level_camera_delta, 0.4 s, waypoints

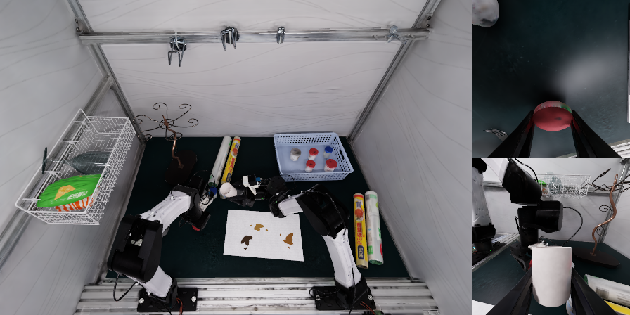R -29 764 426, -99 -10 -7, -6 -6 100, 46. L -164 874 348, 3 100 2, 86 -2 -50, 52. Camera 905, -1 78 62, 100 1 0

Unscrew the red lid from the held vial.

R500500500500499501486 L495512497497500504492
